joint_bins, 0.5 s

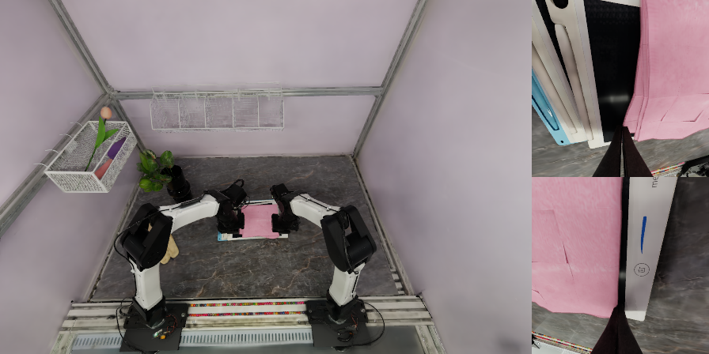R joints 27 104 67 -49 -9 26, 286 -129 29, -1 18 -98, 3 -98 -18, 0. L joints -38 112 78 -48 6 -39, 291 50 29, 0 -18 -98, 3 -98 18, 0. Camera -112 -61 874, 64 -1 -77, -2 -100 0

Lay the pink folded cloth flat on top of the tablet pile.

128 128 128 128 128 128 0 128 128 128 128 128 128 0
